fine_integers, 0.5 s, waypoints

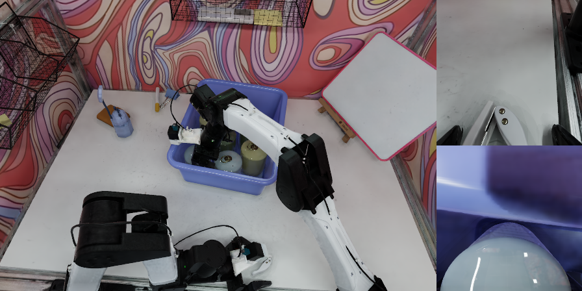R 376 82 70, 0 35 -94, 100 -4 -2, 80. L 98 -99 12, 22 -90 -38, -97 -24 0, 77. Camera -123 -3 736, 64 4 -77, 6 -100 0
37552,8165,6979,-20675,-19764,-3520,7994,9767,-9852,1162,17039,-13347,11395,7692

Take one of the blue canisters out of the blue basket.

37769,8308,10054,-20358,-19486,-4117,6760,9956,-9693,883,17240,-13371,11280,7714
